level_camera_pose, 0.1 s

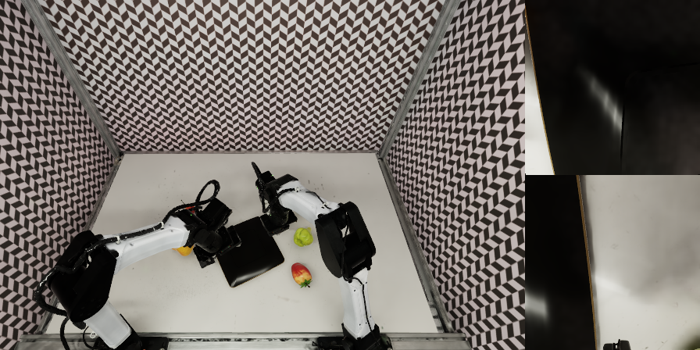R 47 842 450, 0 100 -1, 90 0 45, 0. L -122 834 376, 27 95 14, 84 -31 45, 91. Camera 886, 0 77 64, 100 0 0
R512711362500600499590500545000 L469709344527595514584469545091

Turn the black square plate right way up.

R511717364500600500590500544000 L470714344527595513585470544091
